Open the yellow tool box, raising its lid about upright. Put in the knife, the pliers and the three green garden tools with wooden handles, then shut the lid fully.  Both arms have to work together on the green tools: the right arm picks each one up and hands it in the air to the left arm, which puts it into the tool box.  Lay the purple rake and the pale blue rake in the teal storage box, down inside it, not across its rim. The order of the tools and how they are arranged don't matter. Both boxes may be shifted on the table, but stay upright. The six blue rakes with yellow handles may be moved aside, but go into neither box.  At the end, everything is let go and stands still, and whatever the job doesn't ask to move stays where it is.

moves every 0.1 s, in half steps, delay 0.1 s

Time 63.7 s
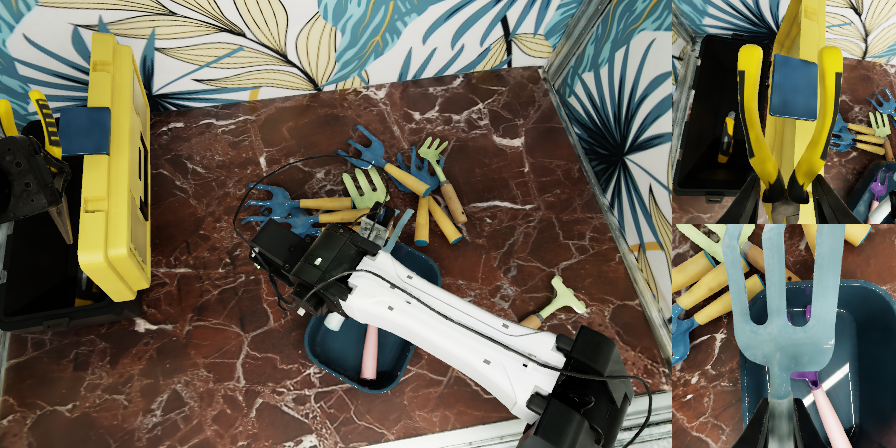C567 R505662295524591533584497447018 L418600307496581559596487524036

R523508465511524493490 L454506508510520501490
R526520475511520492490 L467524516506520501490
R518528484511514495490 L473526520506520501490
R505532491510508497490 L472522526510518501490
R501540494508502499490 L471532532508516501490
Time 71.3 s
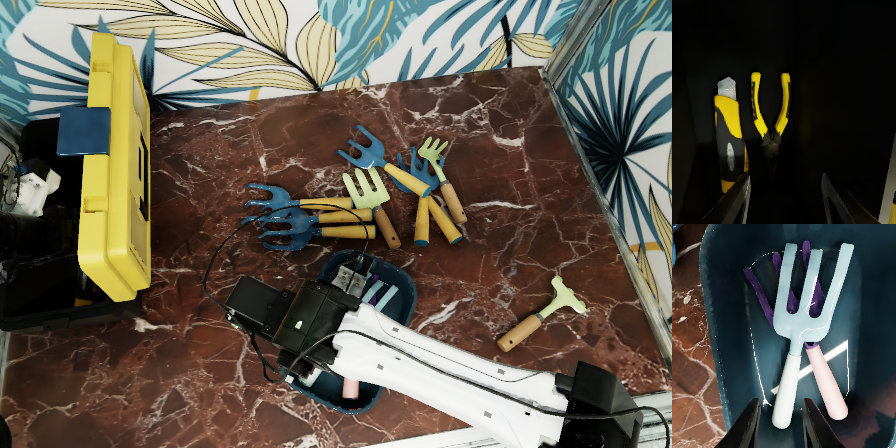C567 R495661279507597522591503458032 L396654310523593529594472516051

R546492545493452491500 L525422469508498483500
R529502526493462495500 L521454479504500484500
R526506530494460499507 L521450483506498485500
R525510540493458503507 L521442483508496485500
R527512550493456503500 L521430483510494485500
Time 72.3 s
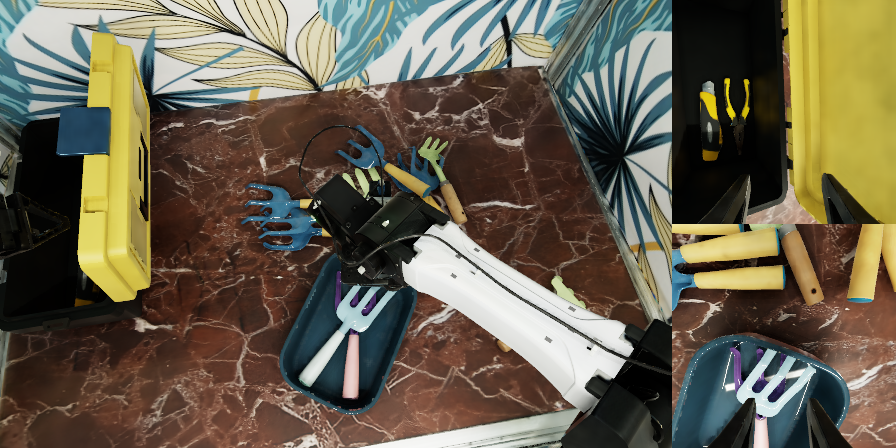C567 R514663302505598520600496497040 L403630305532585542591460512051

R518520561495448507500 L496502497497496493500
R510524558495452507500 L496504497497496495500
R501524551495456507500 L496504499
R494524544495462507500 L494506499
R489520535497466510500 L494506499
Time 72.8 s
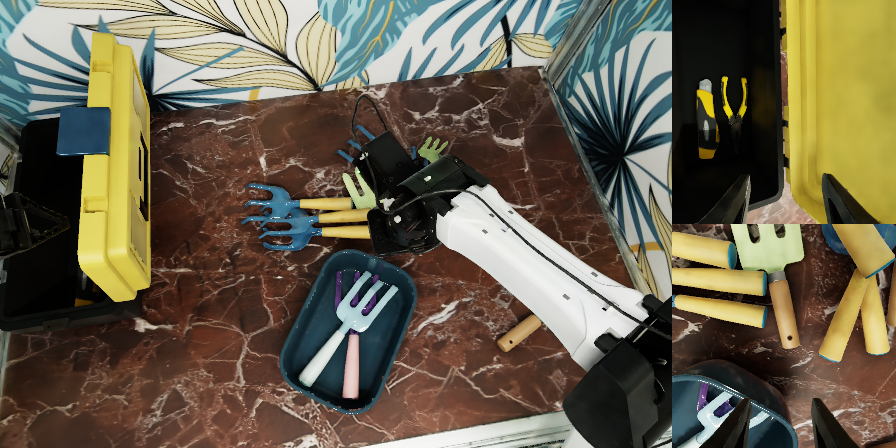C567 R523665314500598519598496521045 L404629305533585542590458514051

R488518529497472510500 L496506499
R487518522497476508500 L500506502
R485516522497480508505 L500506502
R487518520497482508505 L500506502
R487518518497484508500 L500506502
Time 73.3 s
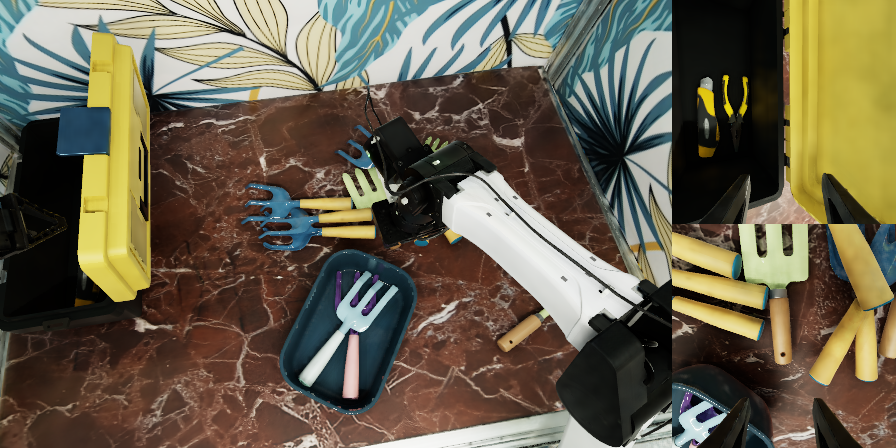C567 R524665318497598518595497532048 L403629304533584542589457515051

R489518519497486508500 L500506502
R485518518497486510500 L500506502
R484516514497490510500 L500506502
R481516507497492508500 L500506502
R479516505497492508500 L500506502
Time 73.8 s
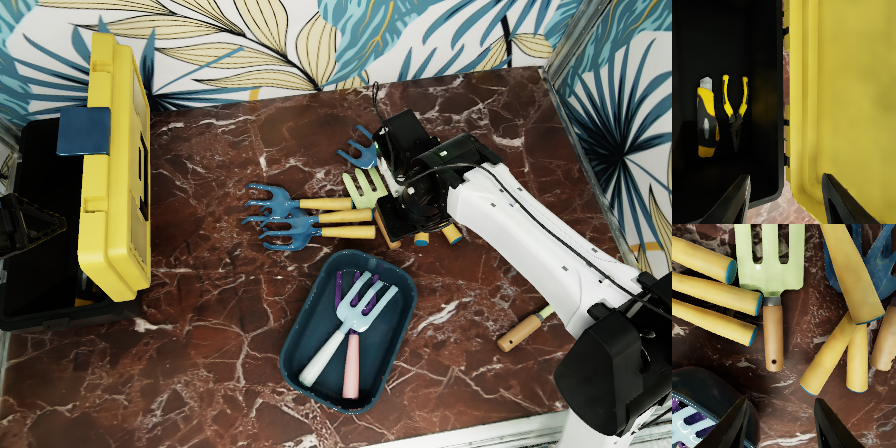C567 R526666321496598518593497536049 L403629304533584542589457515051

R479516505497494508500 L500504502
R479516505497494508500
R481514503497496508500
R488506502499498506500
R493500503
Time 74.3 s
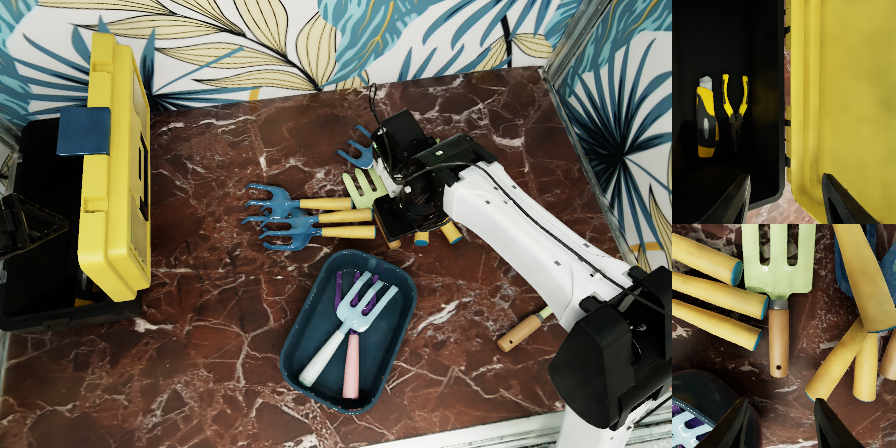C567 R524668321494598516592500538049 L403630304534585541589457515051

R496498501
hold
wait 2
R502514498496502497500
R503528496493502495500
R503552496487502492491
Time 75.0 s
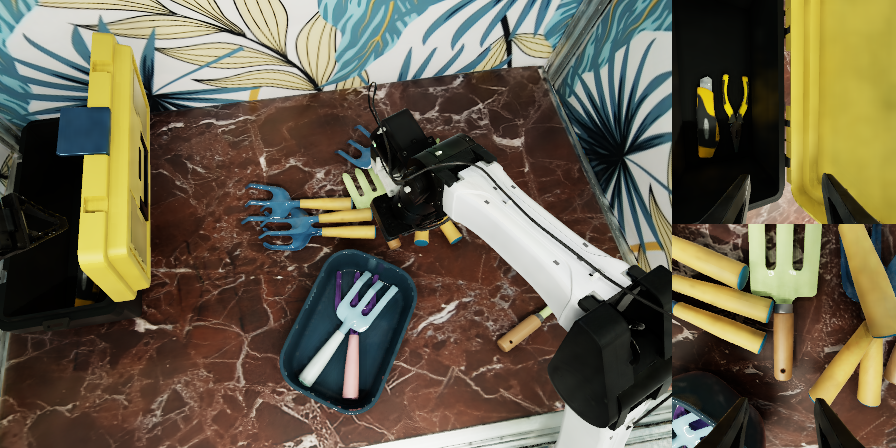C567 R523668322492598516592501539049 L403630304534585542589457515051

R505564495485504492491
R505564495485504492495
R505552495489504492500
R503540496491504495500
R502532498493504495500
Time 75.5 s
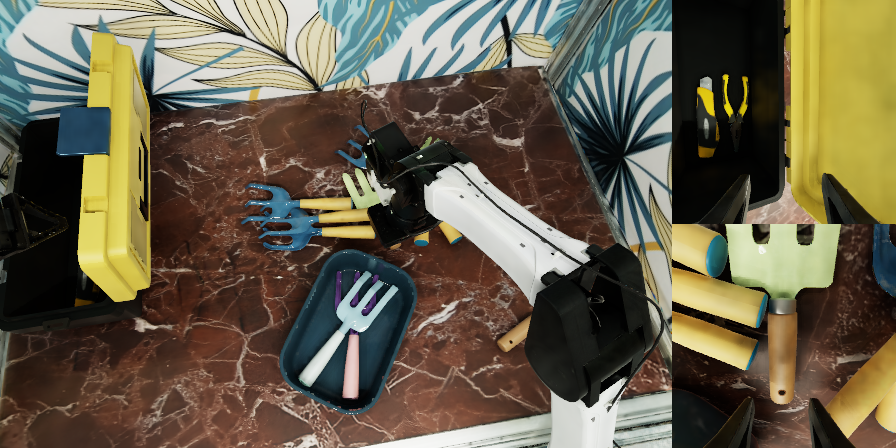C567 R523679321497600508592500538041 L403630304534585541589457515051

R502526498495504495500
R503524496494502497500
R505518497494502497500
R505520497494502497500
R503522496495502495500
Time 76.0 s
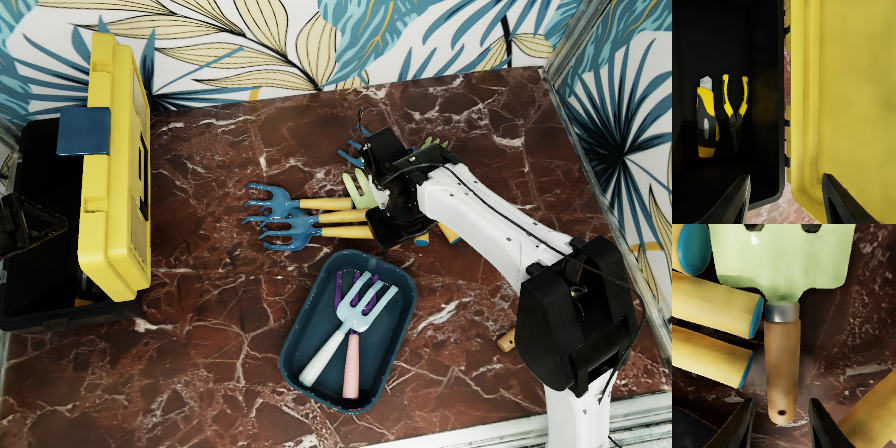C567 R523684321498600505592500538041 L403630304534585541589457515051

R503522494495502495500
R503518496494502497500
R505510497
R505506497
R503504494
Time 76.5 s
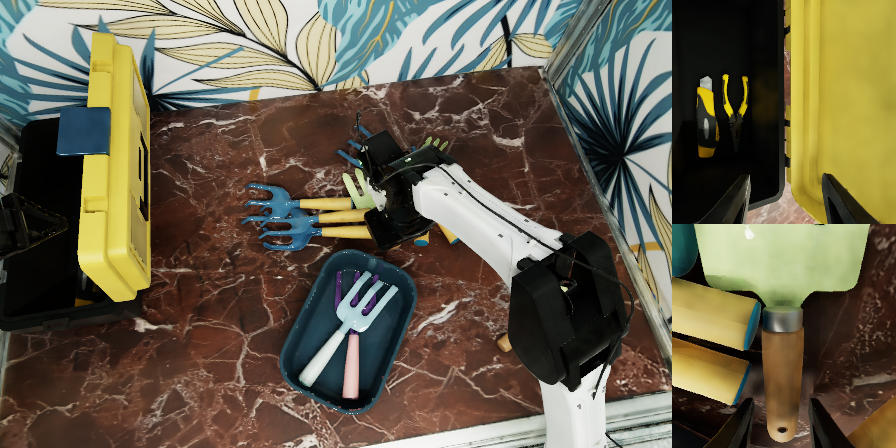C567 R523686321499600504592500538041 L403630304534585541589457515051

R503504494
R503504494
R503504494
R505506493
R503504494
R503502496
R503502496
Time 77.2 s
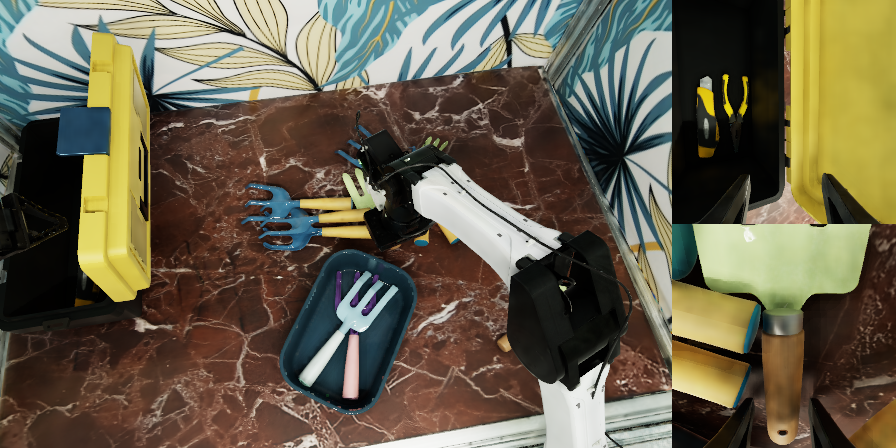C567 R523686321499600503593500538041 L403630304534585541589457515051

R503502496
R503502496
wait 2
R500500498500500498460
R500500498500500498460
R502500498500500498479
R504500501500500498479
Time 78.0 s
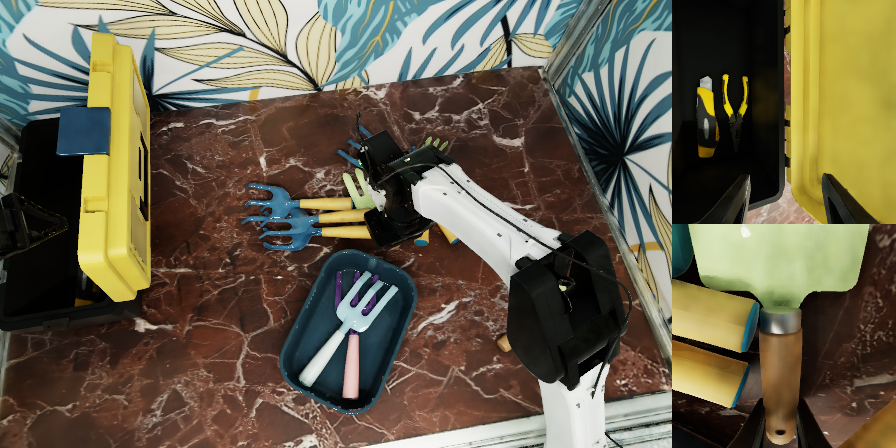C567 R523686321499600503593500537022 L403630304534585541589457515051

R505494495496500497479
R508488489494500497490
R513464480488500498490
R516442472484502502490
R510416475484502512490 L504490499502500498500
R505398482487504522490 L510480497505500495500
R500394486492504527490 L513474496507498495500
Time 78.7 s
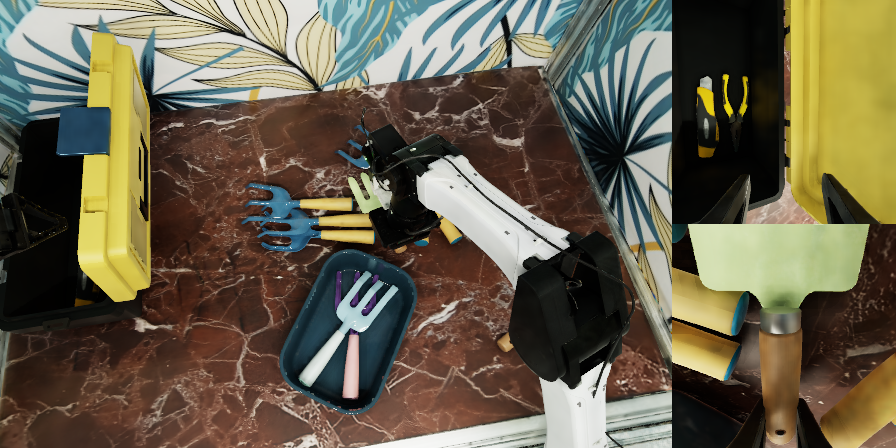C567 R525681318499600494594503535022 L403630304534584542589457515051

R478372481494504540490 L532440490514498488500
R457352474497504550490 L547406484521496481500
R430342466498506558490 L564372479528494476500
R411342455497508562490 L576352474532494472500
R429382462498506546490 L562388478523496477500
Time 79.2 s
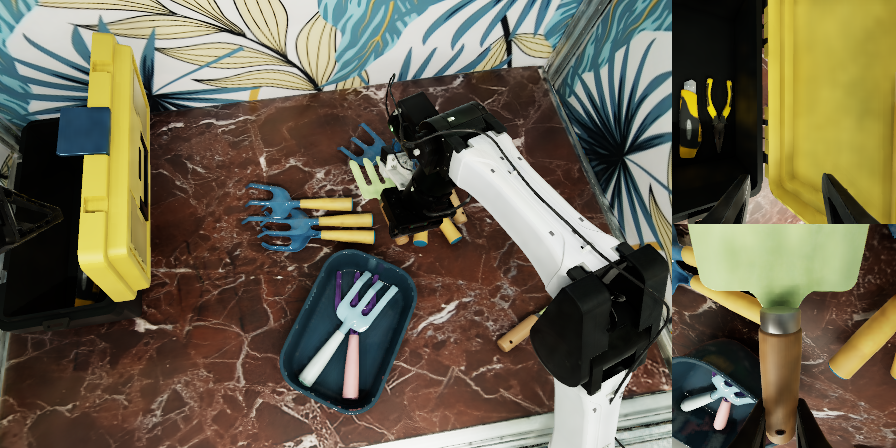C567 R521661315474596488592529527022 L409616303539576551584447514051

R419386456495506548490 L578406479516500474500
R411382455495506552490 L589418482508502469500
R410374453496508554490 L599426484505504466500
R411366457500508555490 L600424482504506468500
R417368460501508553490 L592428479504504470500
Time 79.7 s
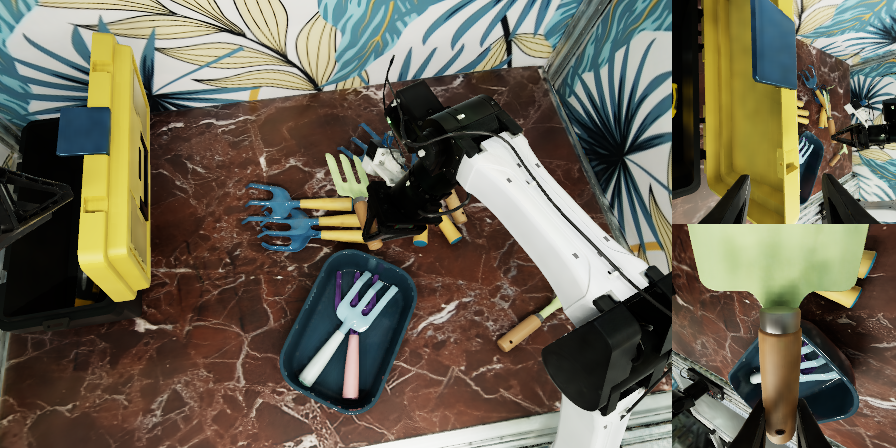C567 R509649308454587483585548519022 L423603302550567555576435510051

R420376464501508553490 L590446480502506472505
R422382467501506553490 L591464483498506473505
R422386465501506553490 L590474489497508475500
R422384465501506553490 L589490496495510477506
R420380464503506553490 L589500500495510477506
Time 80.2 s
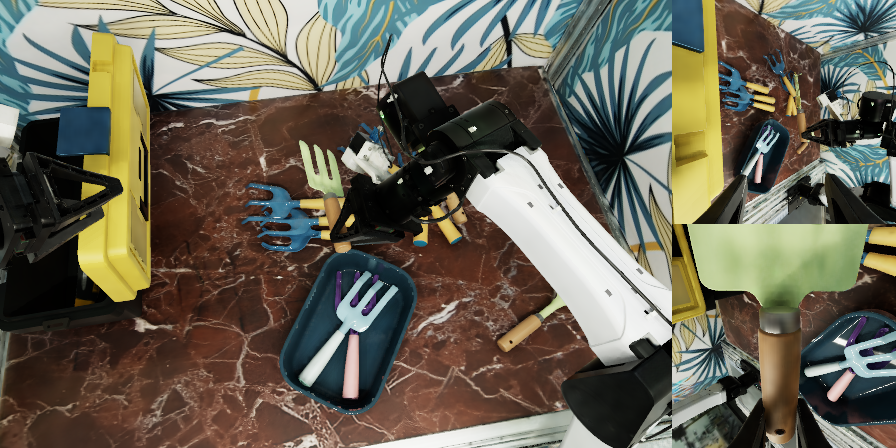C567 R497634301434574483573568510022 L440598299563560549565425509056

R422376467505506553490 L589506502495510477500
R424376467505506553490 L591506503495510477505
R426374469505506553490 L588500504499510478505
R431376472507504553490 L584496506501510478500
R443386478509502548490 L579498509503506482500
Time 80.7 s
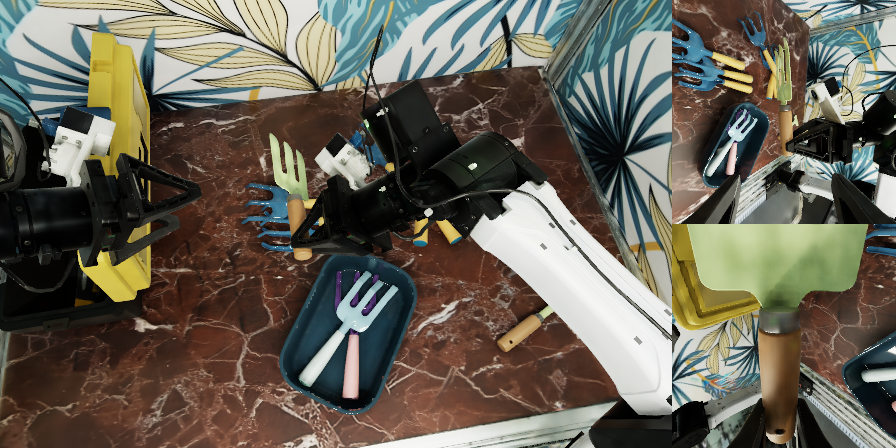C567 R484622295420557485558582501022 L458604300574557537556418513065

R454396481510502542490 L571498512504504484500
R465406487513500536490 L561498513506502489500
R476418486514498530490 L546496517509500491490
R486426488517496525490 L536494517511498493490
R492432489517496523490 L528498518510498497494
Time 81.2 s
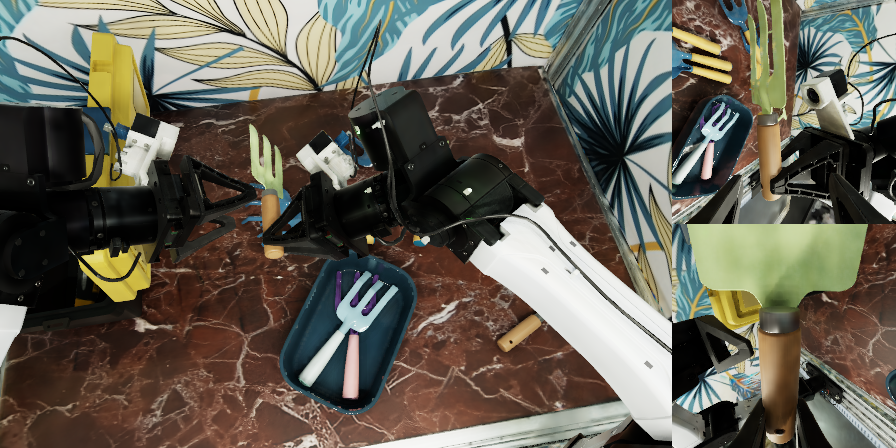C567 R477616294412547487547588496022 L472608302579552532550415514056

R494436487517494521490 L522500517510496499500
R494438485517494521490 L516500516510496501500
R496438485518494519490 L512506516508496501500
R496444485518494517490 L512506514508496501500
R495460491514496512490 L512508514506498501500
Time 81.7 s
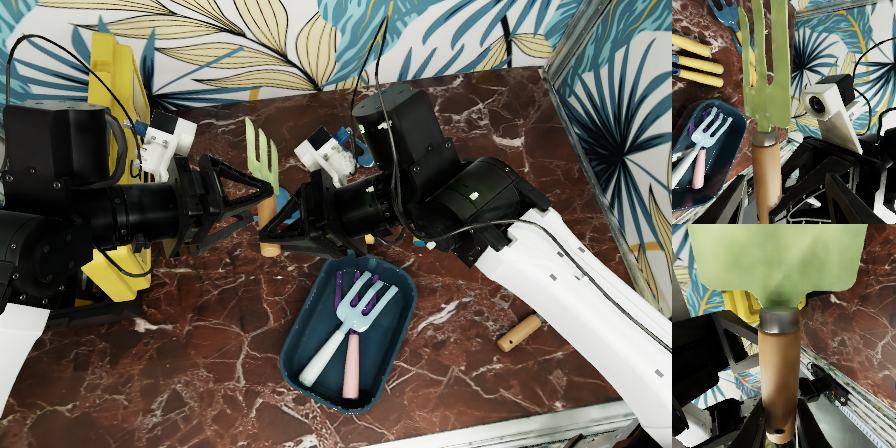C567 R477612293410543488543590499022 L476608303580550533549414512056

R496480499509498507490 L514510514506498501500
R495500505 L510508514506498501500
R497508506 L506508513506498503500
R499510504 L502510512
R499510504 L502510512
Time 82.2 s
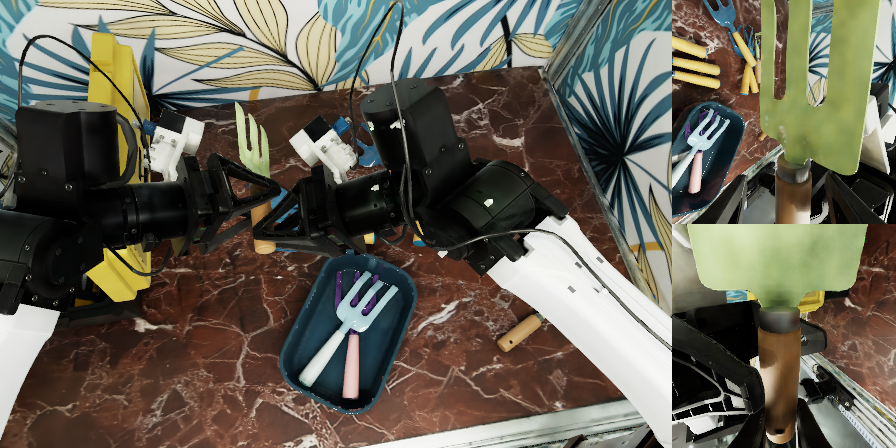C567 R477606292408538489538592504022 L478608304580550534549414512056

R499512504 L503508510
R499510504 L503508510
R499510504 L501508508
R499510504 L501508508
R499510504 L499506504
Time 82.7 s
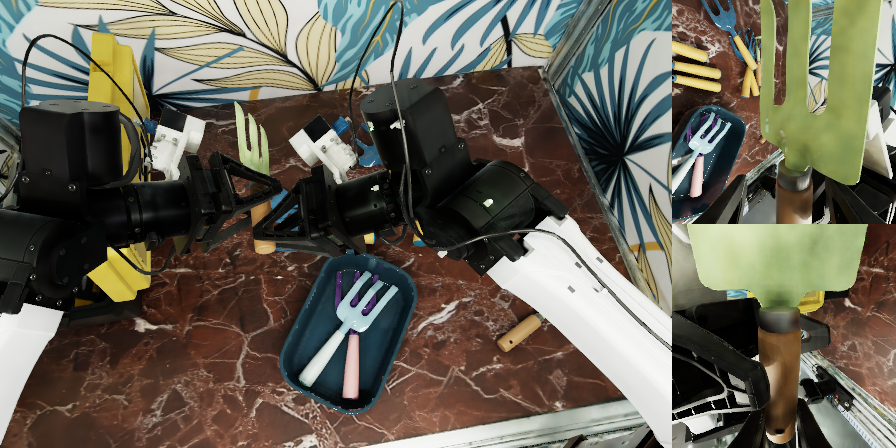C567 R477606292408539489538592505022 L478609305579550535550414511056

R499510504
R500508502
R499508504
R500508502
R500506502
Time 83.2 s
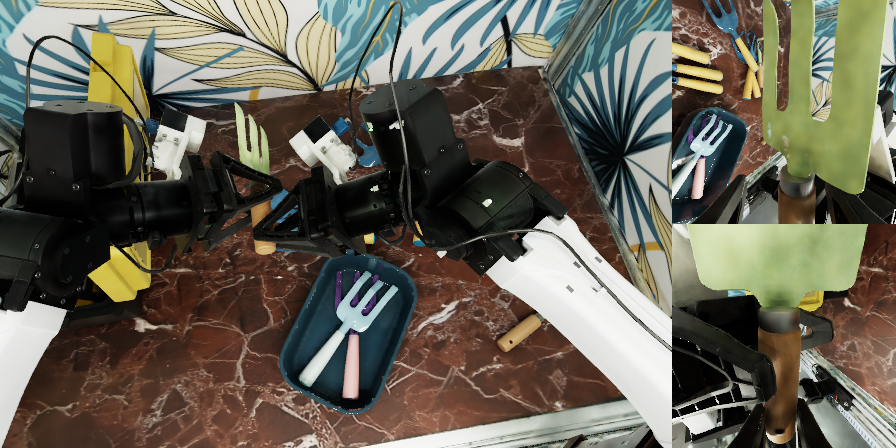C567 R476607292409539489539592504022 L478610305579550535550414511056

hold
hold
hold
L500498498500500498460
L500498498500500498460
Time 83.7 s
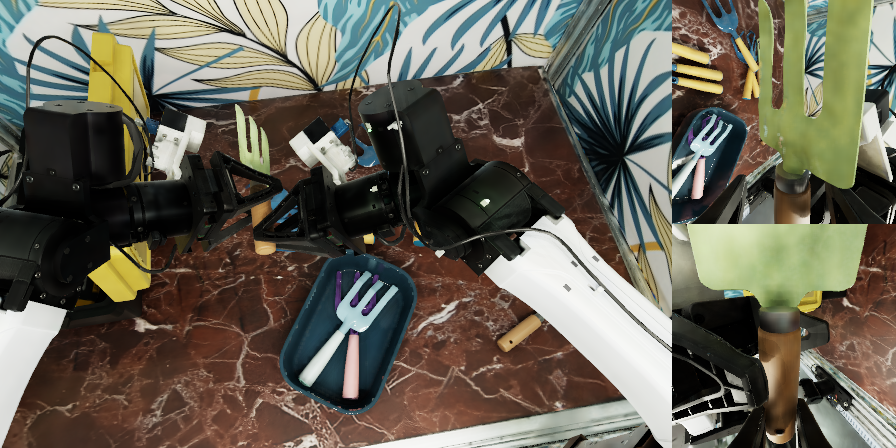C567 R476608292409539489539592504022 L478610305579550535550414511036

L500496498500500498464
R502496502 L496498499500498500479
R502496502 L496498497500498500479
R502496502 L496498497500498500479
R500494502500500500539 L496498497
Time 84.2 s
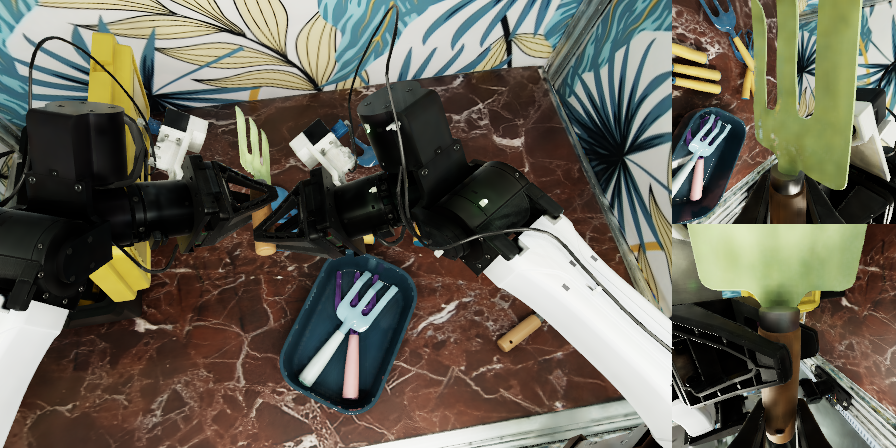C567 R476608292409540489540592504022 L478610305579550535549414510022

R500494500500500500539 L496498497
R500494500500500502530 L498496498
R500496500 L500488498
R516490502 L500486498
R530484504 L500486498
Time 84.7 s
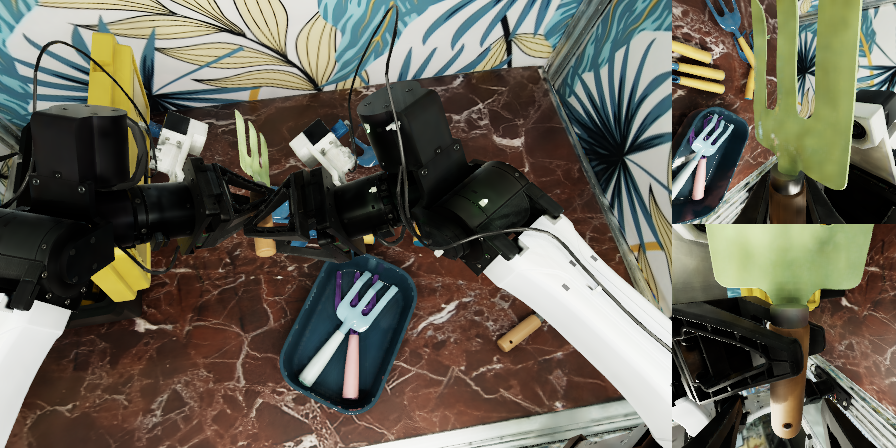C567 R476608292409540489540592504059 L478611305579551535550414512022

R554476502500500500500 L488482496504500503490
R579470499500500498500 L478478497503498505490
R579464487 L476476497505498507490
R578474475501502496500 L450470497508496513490
R575492466499508492500 L430468496509494521490
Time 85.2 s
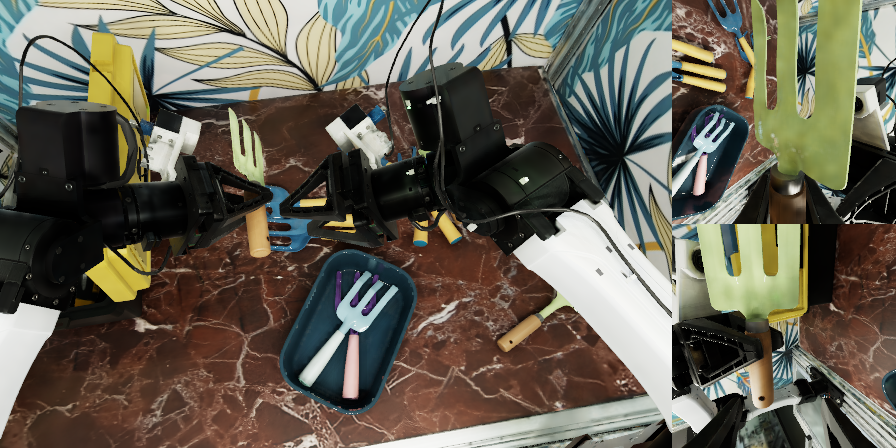C567 R487607297409542493542591501059 L476609304577552536551415512022

R572510464498510488500 L420466495511492524490
R573534468494516483500 L414478494510492528490
R572548478495520479500 L413496490504492531490
R573560482495526475500 L409500489503492533490
R553542485497518481500 L436504495503496525490
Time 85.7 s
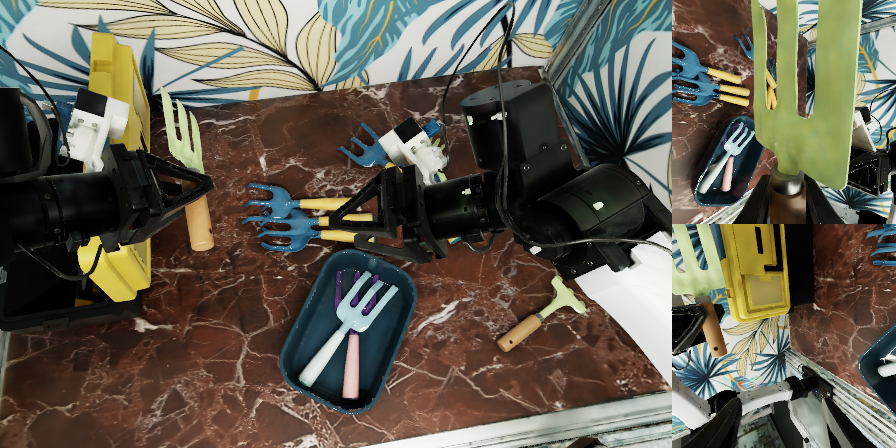C567 R500609294412548501548588497059 L460600303567558546561422510022

R551540485499518482500 L436518497501496524490
R557542486499522482500 L427526500498496528490
R569554484497526477500 L409520501502492531490
R555538486497520481500 L428514506503496525490
R554538489497522481500 L431522504500496526490
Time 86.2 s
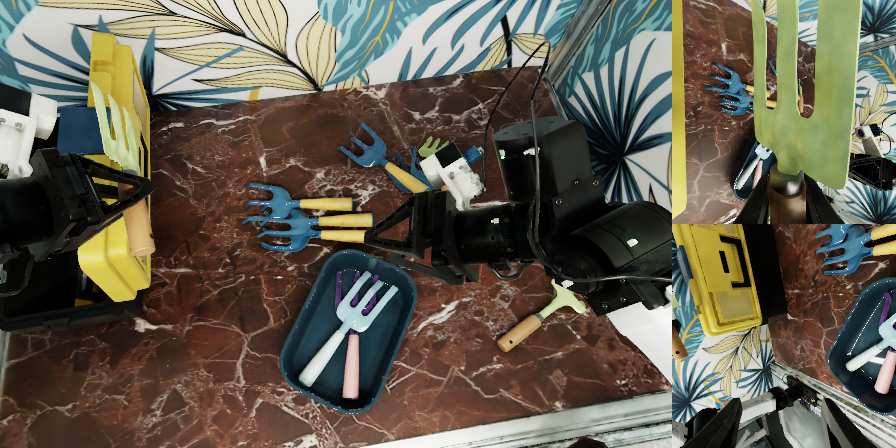C567 R512617292420558514557582489059 L444597301553566554572432512022

R558548488495524481500 L427522504500496528490
R569560484493528477500 L408522507502492531490
R555542486494522483500 L428522510501494524490
R555540486495522481500 L428526510498496526490
R561548484495524479500 L424524509500496528490
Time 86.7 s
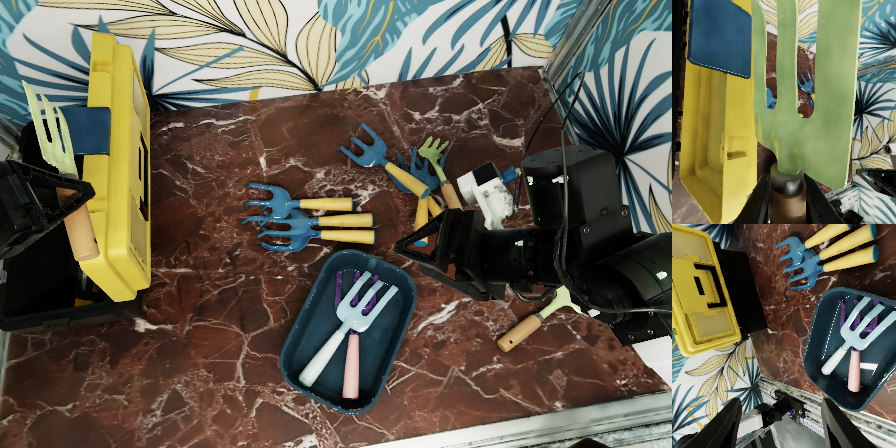C567 R520623291427565522562576482059 L432597300541570558580442514022

R571562482491528477500 L406522509502494531490
R580566479491532475500 L405542515497494532490
R583566482494534473500 L415558518493498533490
R577562483493530475500 L430566522490500529490
R575560482493530477500 L439584530486502528490
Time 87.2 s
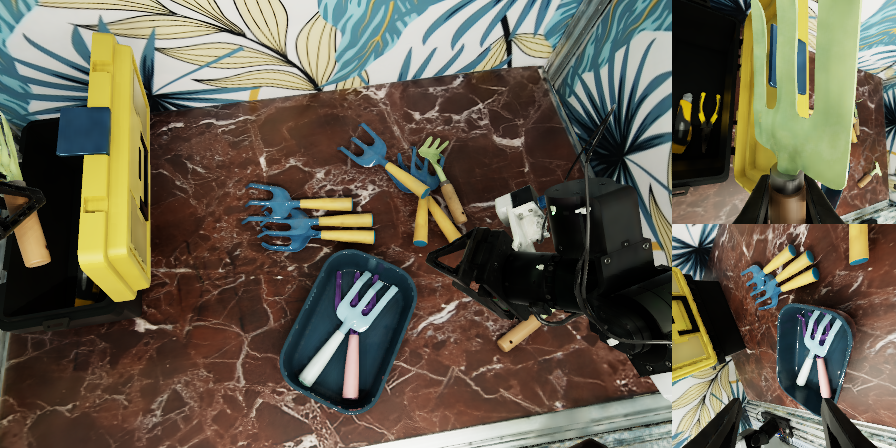C567 R534634290442574534568567469059 L416601299524576560588457519022

R573558484493530477500 L444592537484504526490
R575562480491530477500 L448602541482504526490
R557546484493524481500 L456580538487504520490
R557546484493524481500 L456582536487504520490
R561550482493526479500 L455584536487504522490
